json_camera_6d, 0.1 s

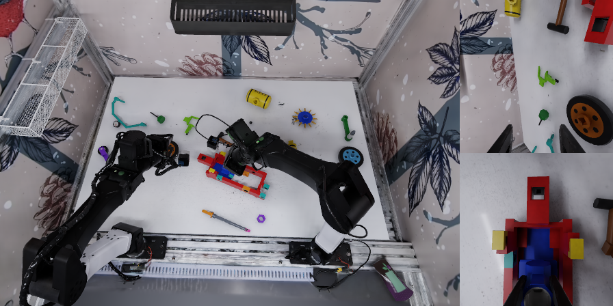R -7 37 897, -44 25 86, 40 -81 43, 24. L -201 -36 865, 37 -43 83, -11 86 49, 44. Camera 908, -1 -45 -89
{"right": {"position": [-0.007, 0.037, 0.897], "rotation": [-0.804, -0.539, -0.252, 0.404, -0.805, 0.434], "gripper": 0.024}, "left": {"position": [-0.201, -0.036, 0.865], "rotation": [0.923, 0.270, -0.272, -0.107, 0.863, 0.493], "gripper": 0.044}}

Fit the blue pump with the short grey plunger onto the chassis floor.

{"right": {"position": [-0.013, 0.031, 0.896], "rotation": [-0.794, -0.536, -0.285, 0.404, -0.817, 0.411], "gripper": 0.000}, "left": {"position": [-0.188, -0.028, 0.868], "rotation": [0.909, 0.296, -0.294, -0.119, 0.860, 0.496], "gripper": 0.044}}
